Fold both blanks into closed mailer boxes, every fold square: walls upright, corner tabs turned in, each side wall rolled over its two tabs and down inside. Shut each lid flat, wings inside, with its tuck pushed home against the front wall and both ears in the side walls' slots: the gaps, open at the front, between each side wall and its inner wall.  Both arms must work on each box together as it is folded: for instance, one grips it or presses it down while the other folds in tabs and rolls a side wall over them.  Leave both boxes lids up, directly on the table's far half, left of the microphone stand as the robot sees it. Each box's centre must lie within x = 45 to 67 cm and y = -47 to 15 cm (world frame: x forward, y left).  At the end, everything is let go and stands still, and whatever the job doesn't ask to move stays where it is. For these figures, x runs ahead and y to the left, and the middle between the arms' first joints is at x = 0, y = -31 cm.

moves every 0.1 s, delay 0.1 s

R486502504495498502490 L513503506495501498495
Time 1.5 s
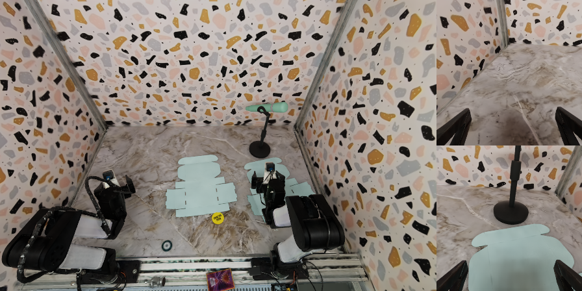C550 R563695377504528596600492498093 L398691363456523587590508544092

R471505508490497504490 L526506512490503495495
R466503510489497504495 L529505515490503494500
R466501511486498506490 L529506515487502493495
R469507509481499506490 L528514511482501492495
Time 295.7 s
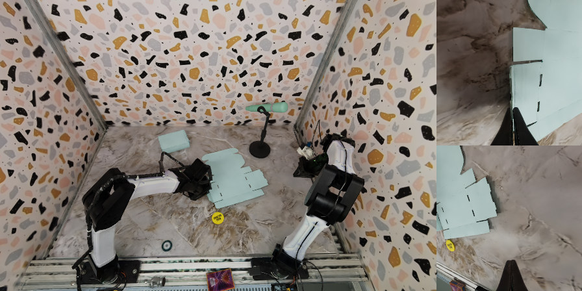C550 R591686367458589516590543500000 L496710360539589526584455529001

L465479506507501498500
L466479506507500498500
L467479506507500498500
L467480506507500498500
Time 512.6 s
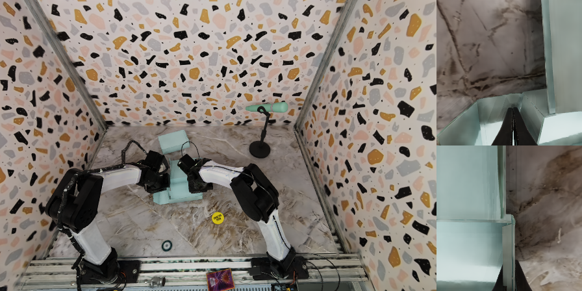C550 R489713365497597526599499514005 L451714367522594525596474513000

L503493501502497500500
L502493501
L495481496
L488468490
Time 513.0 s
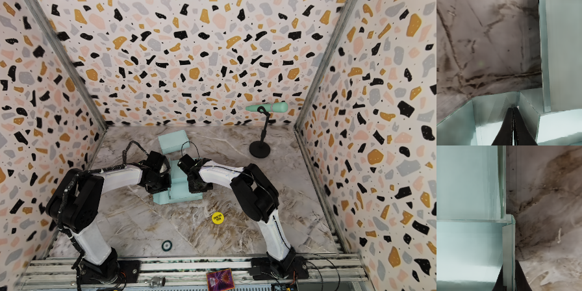C550 R489713365497597526599499514005 L451714367522594525595474515000

L483462486502499501514
L481462485502499501505
L481472484500500502512
L482480483498501502508
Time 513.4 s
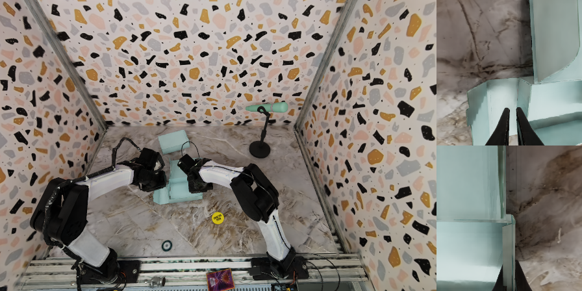C550 R489713365497597526599499514005 L446703364522593529595473515007

L485489484497501503525
L487494487498501504518
L490497489498501505509
L490498490499501507518
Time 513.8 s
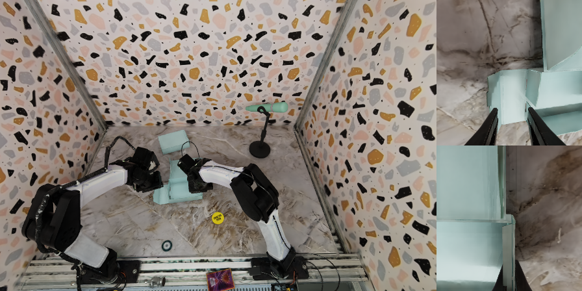C550 R489713365497597526599499514005 L443702361520595525596475515032

L488497492500500508518
L487496493500500509509
L489495494500500508500
L492494496501500506500
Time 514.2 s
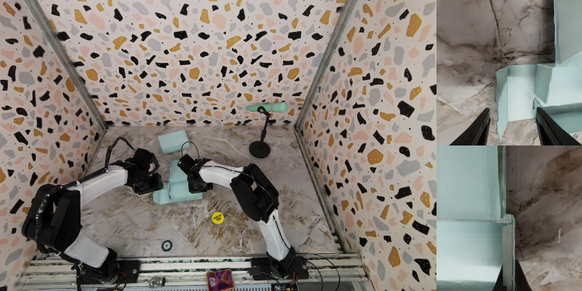C550 R489713365497597526599499514005 L441703360516596523597481515049

L495493497502499504500
L496492498502499503500
L496493498502499503500
L497492498502499503500
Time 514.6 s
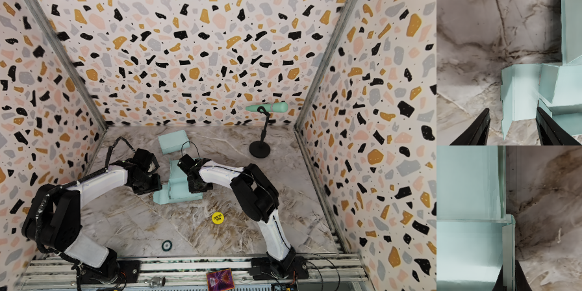C550 R489713365497597526599499514005 L440703359514596524597482515049

L498494498
L499496498
hold
hold
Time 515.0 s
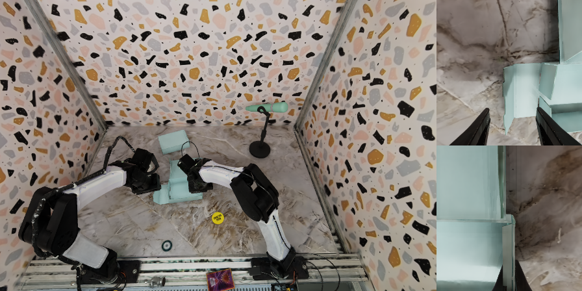C550 R489713365497597526599499514005 L439701359511596525598485515049

hold
hold
hold
L502511502
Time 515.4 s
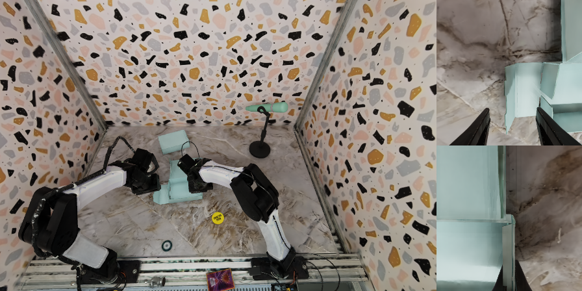C550 R489713365497597526599499514005 L439701359511596525598485516049

L503520503500501499500
L503521503
L503522505
L504521506
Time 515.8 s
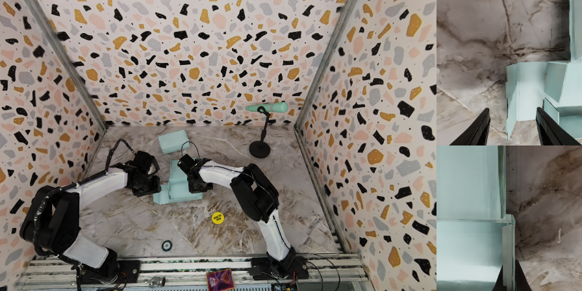C550 R489713365497597526599499514005 L439705358511596525598485516049

L504517506
L508512505
L511507505
L510505504
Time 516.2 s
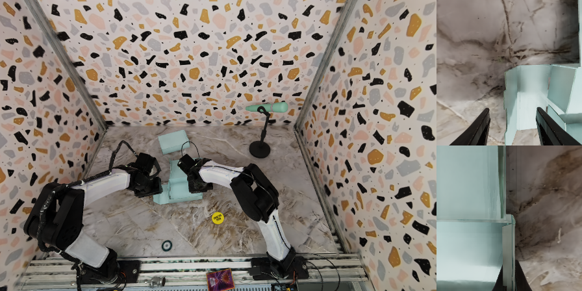C550 R489713365497597526599499514005 L441708359512596525598484515049

L509505505500501499493
L508503507500500499493
L506503507500500502495
L503503507501500505500
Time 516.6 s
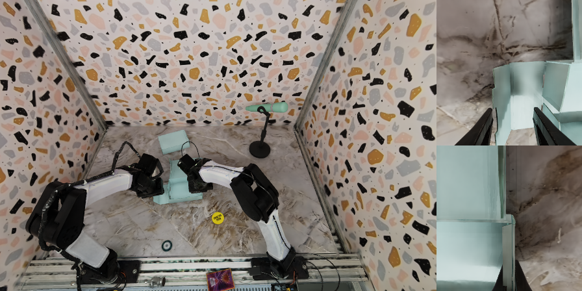C550 R489713365497597526599499514005 L443709358512596524598485514043

L500502507501500507500
L498502506501499508500
L496503506500499509500
L496503505500499509500
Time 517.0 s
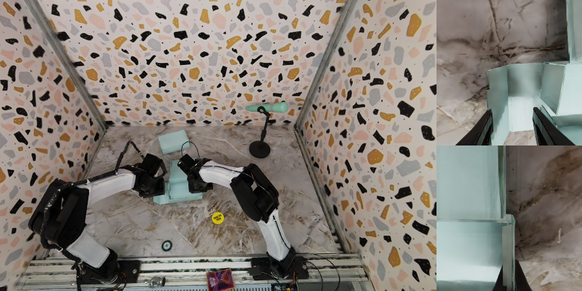C550 R489713365497597526599499514005 L443709359506596526599491513042

L495504504500499510500
L495504504500499510500
L496503504500499507500
L496503504499499505500
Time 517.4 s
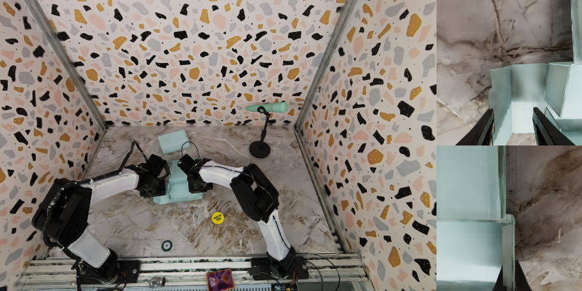C550 R489713365497597526599499514005 L442709359498596526599499513042

L497502504499499503500
L498502504
L500503505499499502476
L500504504499499501476
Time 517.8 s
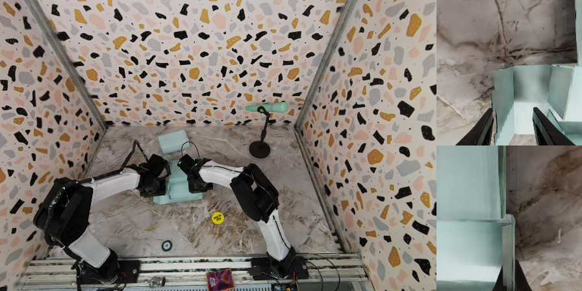C550 R489713365497597526599499514005 L442709359496597526599501514031

L501503502500499501470
L501502501500500500481
L502501501500500500495
hold
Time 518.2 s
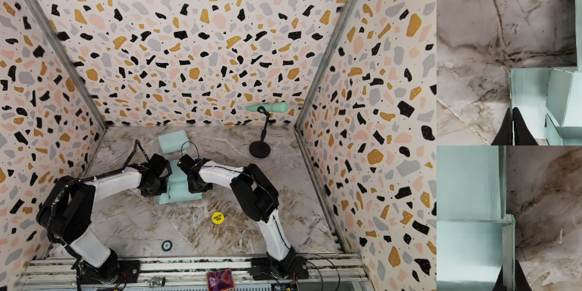C550 R489713365496596526599500514005 L442710360495596526599501514001

hold
hold
hold
hold
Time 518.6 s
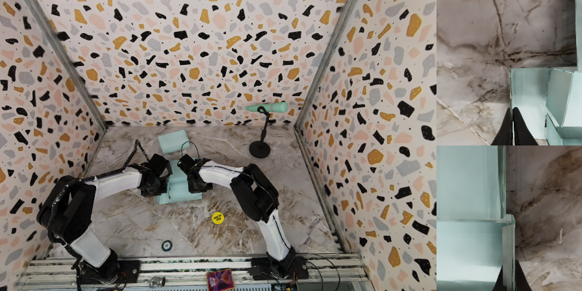C550 R489713365496596526599500514005 L442710360495597526599501514001

hold
R501501500500499499514
R501501500500499500511
R501501500500500500505
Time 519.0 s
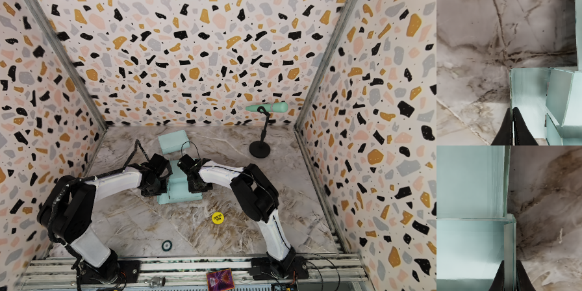C550 R489713365496596526599500514017 L442710360495597526599501514001

hold
hold
hold
hold
R501501499500500500514
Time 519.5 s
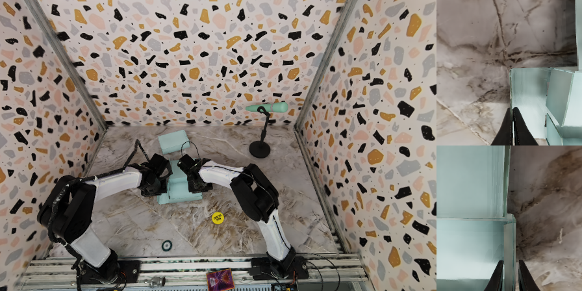C550 R489713365496596526599500514016 L442710360495597526599501514001

R501501499500500500514
R501501499500500500508
hold
hold
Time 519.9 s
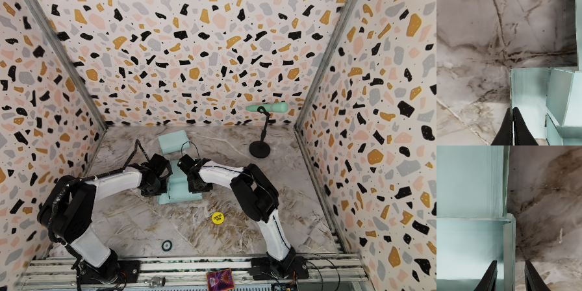C550 R489713365497597526599500514029 L442710360495597526599501514001

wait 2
R499498501
R499486501
R499475500
R499466500
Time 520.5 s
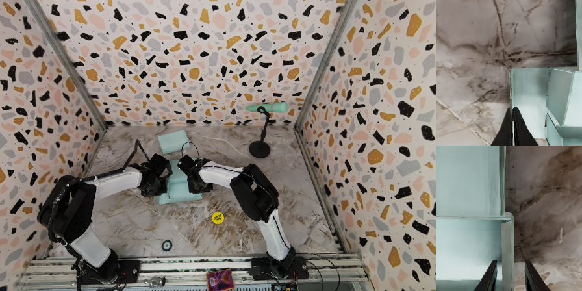C550 R490713364498597525599499514029 L442710360495597526599501514001

R497459502
R498452502502500501500
R499448502503500501500
R499458501503500503500
